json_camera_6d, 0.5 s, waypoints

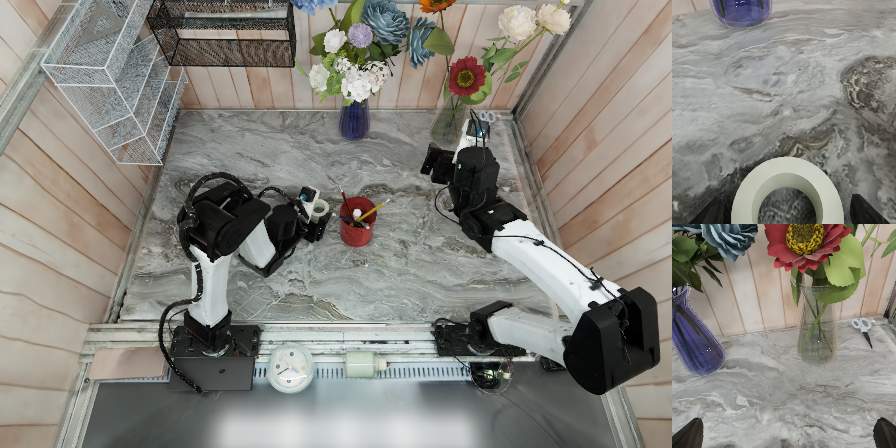R 262 -164 803, 7 -69 72, 99 14 4, 94. L -53 -38 997, 50 -49 71, 84 47 -26, 71. Camera 881, 0 -48 -88
{"right": {"position": [0.262, -0.164, 0.803], "rotation": [0.130, -0.708, -0.694, 0.989, 0.145, 0.038], "gripper": 0.094}, "left": {"position": [-0.053, -0.038, 0.997], "rotation": [0.206, -0.732, -0.650, 0.844, 0.469, -0.261], "gripper": 0.071}}

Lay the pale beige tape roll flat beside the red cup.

{"right": {"position": [0.262, -0.164, 0.803], "rotation": [0.131, -0.708, -0.694, 0.989, 0.145, 0.038], "gripper": 0.094}, "left": {"position": [-0.066, -0.063, 0.937], "rotation": [0.203, -0.732, -0.651, 0.843, 0.469, -0.265], "gripper": 0.072}}
